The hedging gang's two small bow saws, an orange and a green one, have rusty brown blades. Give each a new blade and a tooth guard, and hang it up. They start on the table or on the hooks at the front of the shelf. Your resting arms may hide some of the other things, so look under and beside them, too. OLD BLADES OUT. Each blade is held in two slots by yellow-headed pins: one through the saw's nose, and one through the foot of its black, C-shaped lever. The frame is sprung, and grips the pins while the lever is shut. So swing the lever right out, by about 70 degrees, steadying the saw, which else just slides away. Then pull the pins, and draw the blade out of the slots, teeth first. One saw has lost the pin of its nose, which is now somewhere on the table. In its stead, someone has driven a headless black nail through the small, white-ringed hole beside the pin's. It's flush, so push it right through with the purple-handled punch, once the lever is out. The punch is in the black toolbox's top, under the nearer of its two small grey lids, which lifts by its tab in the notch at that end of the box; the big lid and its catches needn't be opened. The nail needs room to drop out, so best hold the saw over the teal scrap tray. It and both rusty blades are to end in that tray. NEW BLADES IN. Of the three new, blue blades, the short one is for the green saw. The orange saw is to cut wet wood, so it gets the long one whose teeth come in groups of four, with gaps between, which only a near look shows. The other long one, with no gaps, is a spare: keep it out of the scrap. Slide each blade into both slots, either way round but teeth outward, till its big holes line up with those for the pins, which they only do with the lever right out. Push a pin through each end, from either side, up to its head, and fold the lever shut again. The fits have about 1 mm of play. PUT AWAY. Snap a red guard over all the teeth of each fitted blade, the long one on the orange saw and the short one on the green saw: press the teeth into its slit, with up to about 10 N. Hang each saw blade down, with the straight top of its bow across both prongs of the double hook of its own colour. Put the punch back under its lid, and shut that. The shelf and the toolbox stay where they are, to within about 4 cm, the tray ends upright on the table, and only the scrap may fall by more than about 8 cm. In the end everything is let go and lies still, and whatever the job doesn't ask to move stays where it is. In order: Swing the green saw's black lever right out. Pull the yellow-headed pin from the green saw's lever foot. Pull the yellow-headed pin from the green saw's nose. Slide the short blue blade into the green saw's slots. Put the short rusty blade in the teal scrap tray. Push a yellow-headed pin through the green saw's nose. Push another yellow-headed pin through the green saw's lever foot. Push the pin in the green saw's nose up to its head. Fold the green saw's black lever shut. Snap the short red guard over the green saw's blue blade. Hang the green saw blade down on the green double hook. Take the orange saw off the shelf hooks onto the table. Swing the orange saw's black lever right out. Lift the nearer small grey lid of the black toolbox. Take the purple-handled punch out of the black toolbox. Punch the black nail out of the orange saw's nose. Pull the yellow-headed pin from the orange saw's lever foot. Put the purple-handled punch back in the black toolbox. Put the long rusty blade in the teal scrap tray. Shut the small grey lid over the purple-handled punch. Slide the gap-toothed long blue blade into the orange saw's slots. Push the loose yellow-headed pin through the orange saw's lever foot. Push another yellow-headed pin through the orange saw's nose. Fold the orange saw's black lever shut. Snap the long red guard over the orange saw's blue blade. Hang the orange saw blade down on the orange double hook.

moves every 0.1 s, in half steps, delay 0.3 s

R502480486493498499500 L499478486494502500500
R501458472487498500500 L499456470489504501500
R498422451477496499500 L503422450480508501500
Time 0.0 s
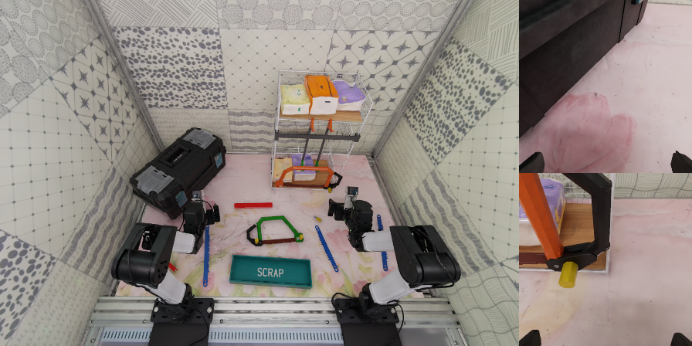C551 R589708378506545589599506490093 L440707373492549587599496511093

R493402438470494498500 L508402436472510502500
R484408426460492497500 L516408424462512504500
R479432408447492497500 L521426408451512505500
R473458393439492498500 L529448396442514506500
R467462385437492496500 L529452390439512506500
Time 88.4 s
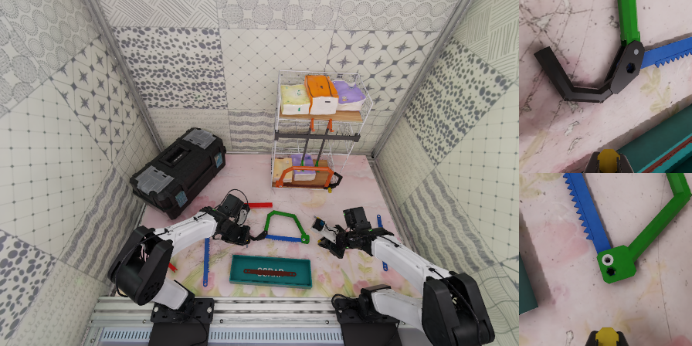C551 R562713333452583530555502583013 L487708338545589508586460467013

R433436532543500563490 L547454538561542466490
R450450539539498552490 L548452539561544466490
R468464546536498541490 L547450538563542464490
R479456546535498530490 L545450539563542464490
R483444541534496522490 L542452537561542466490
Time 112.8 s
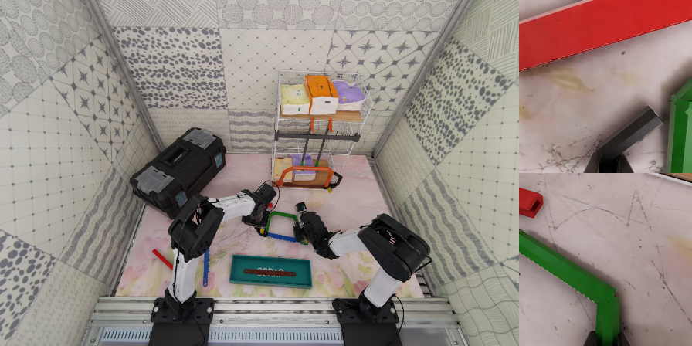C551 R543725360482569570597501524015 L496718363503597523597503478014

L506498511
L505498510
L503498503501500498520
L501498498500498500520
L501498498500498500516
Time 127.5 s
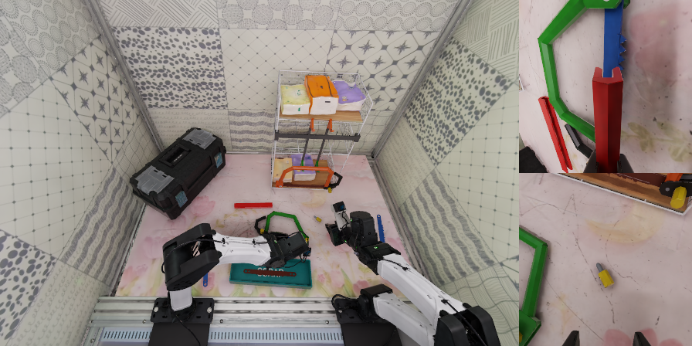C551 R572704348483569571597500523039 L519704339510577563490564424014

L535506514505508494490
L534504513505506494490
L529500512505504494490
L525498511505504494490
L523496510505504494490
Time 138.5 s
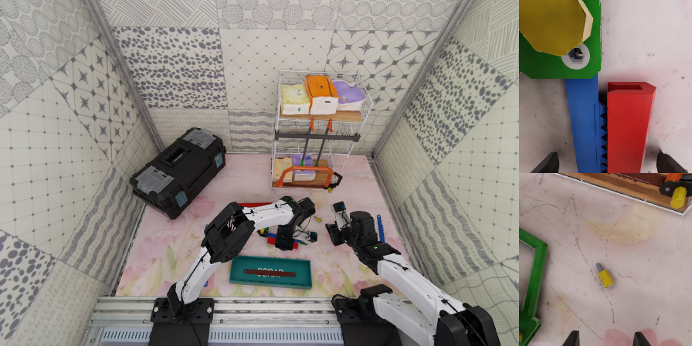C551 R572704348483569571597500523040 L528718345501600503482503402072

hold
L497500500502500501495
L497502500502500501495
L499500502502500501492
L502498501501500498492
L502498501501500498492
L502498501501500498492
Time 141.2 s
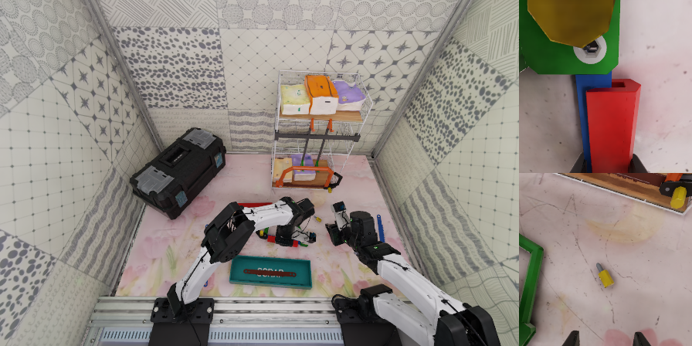C551 R572704348483569571597500523040 L527719345500600502482502402029

hold
L502500501503500500522
L502500501503500500522
L502500501501500498513
hold
L500482500
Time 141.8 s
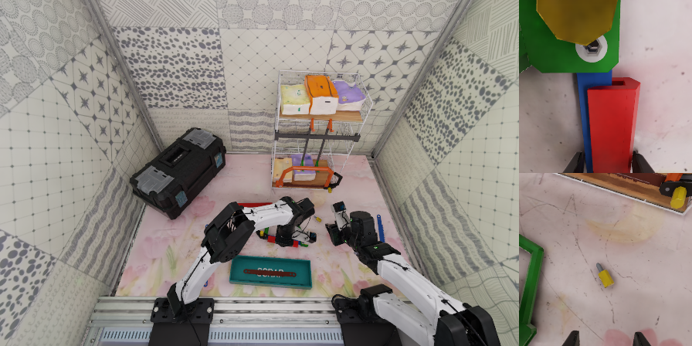C551 R572704348483569571597500523040 L527719345500600502482502402043

L500464500
L495440503502496501536
L488420505502492501536
L479428506500476500519
L469442508499462502500
L465456510499450502500
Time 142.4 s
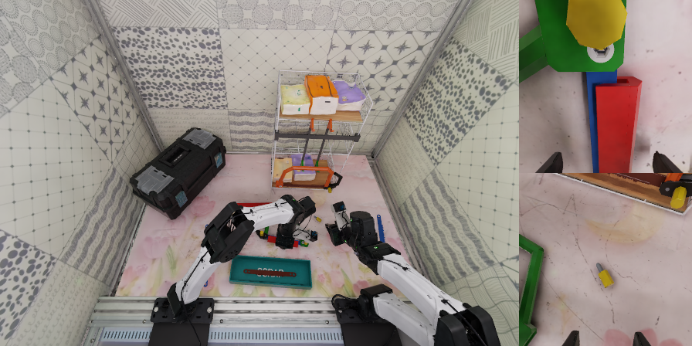C551 R572704348483569571597500523040 L528715346501600503483503402076

L467466511500444500500
L468468512500442500500
L468468512503440500500
L465470513502440501500
L464474511500440500500
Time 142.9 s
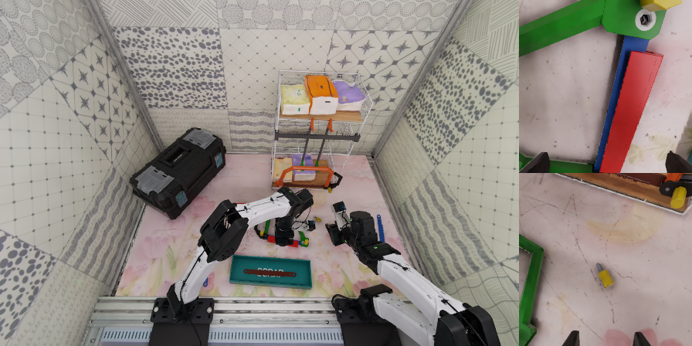C551 R572704348483569571597500523040 L524710349500600502504502400085

L462476510500440500500
L462476510500440500500
L464476508500440500500
L464476508500440500500
L462478507499440502500
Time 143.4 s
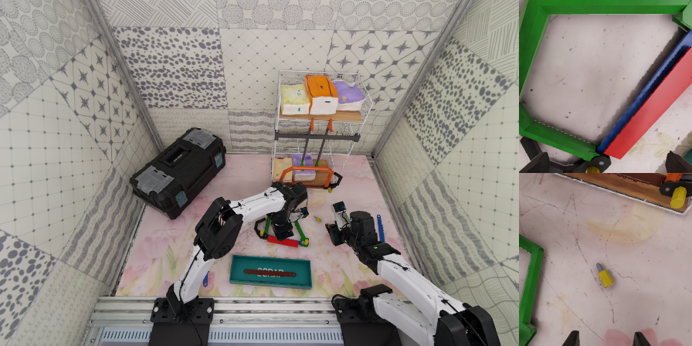C551 R572704348483569571597500523040 L519707353500600503538503407085

L462478507499440502500
L462478507499440502500
L462478507500440500500
L462476507500440500500
L462476507500438500500
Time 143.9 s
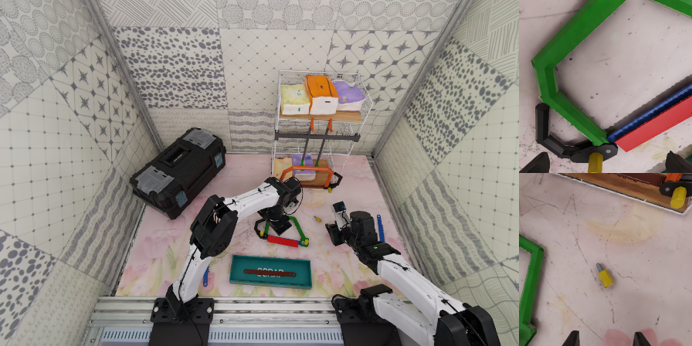C551 R572704348483569571597500523040 L513706356499600503567503426085

L464478508500438500500
L464478506499440502500
L465482504499440502500
L466484503499440502500
L474494499500454503500
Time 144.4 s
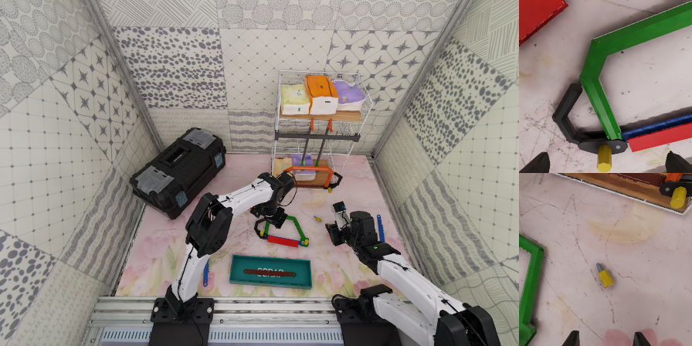C551 R572704348483569571597500523040 L507704359498600503588503453085

L478502495500470503500
L482506493500482503500
L487508497502488501500
L489506501503490500500
L490510502503492500500
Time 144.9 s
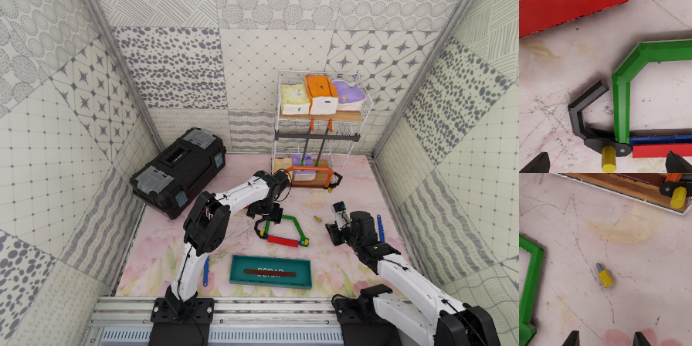C551 R572704348483569571597500523040 L503705359497600501597503478085

L489512501503492500500
L489506501503494500500
L490502499
L492496501
L491496498
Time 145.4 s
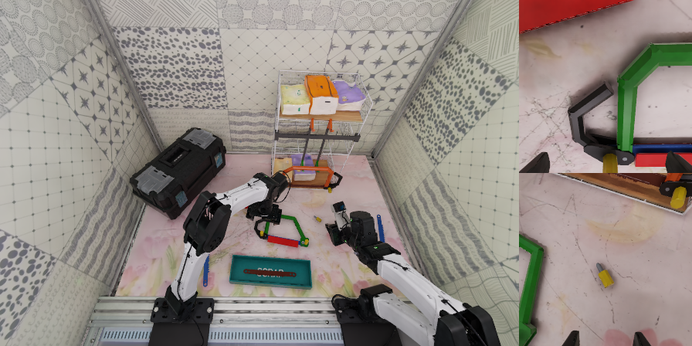C551 R572704348483569571597500523040 L503707359497600501598503481085

L491496498
L491494498
L496490502
L499490502
L499494502
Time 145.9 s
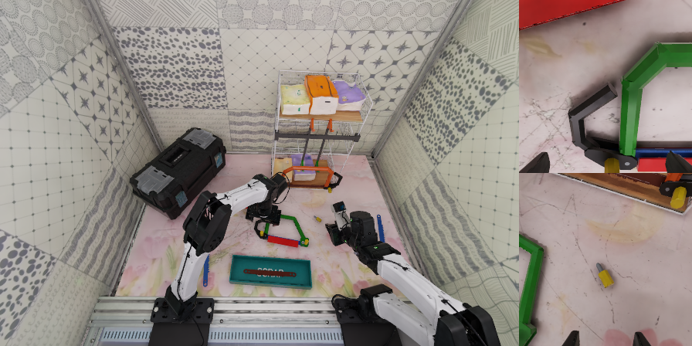C551 R572704348483569571597500523040 L502709359496600501598504482085

hold
hold
hold
L498514499
L498528499
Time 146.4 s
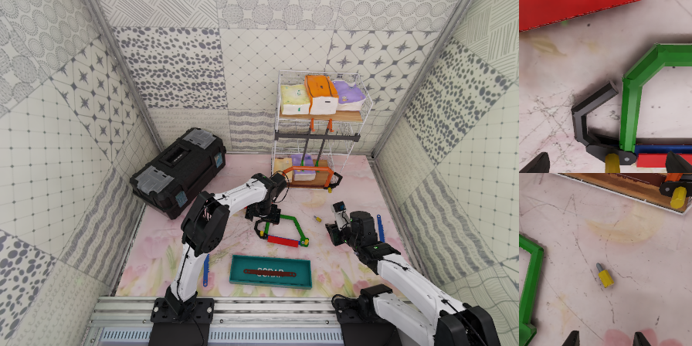C551 R572704348483569571597500523040 L502707359497600502599503483085

L498540499
L502540501500500500500
L503536505
L503534505
L502536504
L500538503
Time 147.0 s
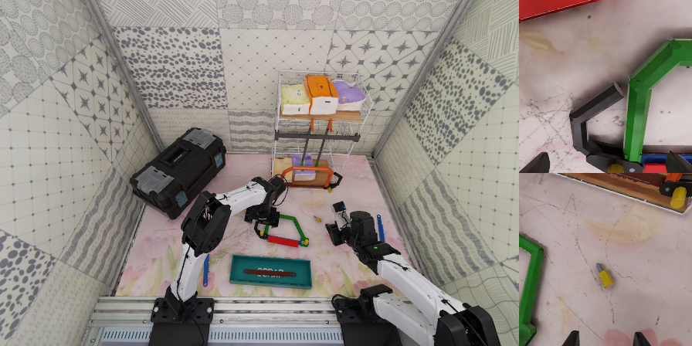C551 R572704348483569571597500523040 L501711358497600501598503483085

L500540500
L500542500
L498546496
L498542496495500503500
L497538497495500503500
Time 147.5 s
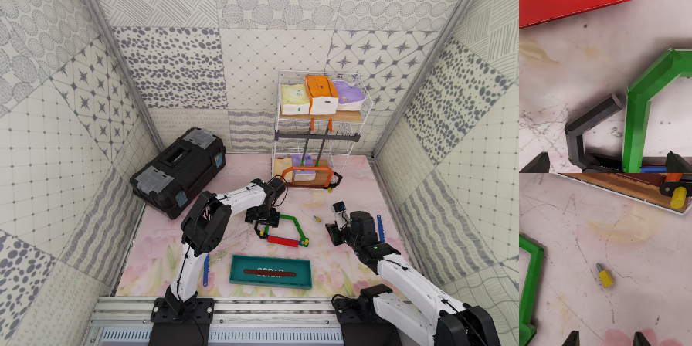C551 R572704348483569571597500523040 L502713359499600503599502483085

L497534497495500503500
L498532496493500505500
L497530495493500505500
L498530493493500505500
L498524496495500503500
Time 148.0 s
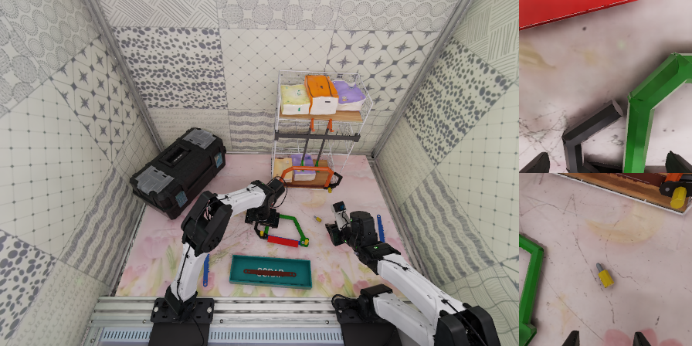C551 R572704348483569571597500523040 L502715359500600504599501484085

L500512497
hold
hold
hold
R501498511509504502500 L502500501500500500460
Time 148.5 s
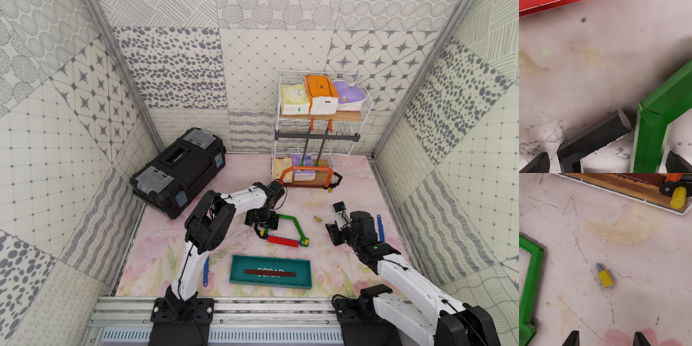C551 R572704348483569571597500523040 L501719359497600501599503484085

R503494524517508504500 L502500501500500500460
R506490542529516506500 L500500500500500500460
R509492550536522507500 L500500500500500500460
R511490557542526510500 L500500500500500500460
R511476564551526512500 L500500500500500500460
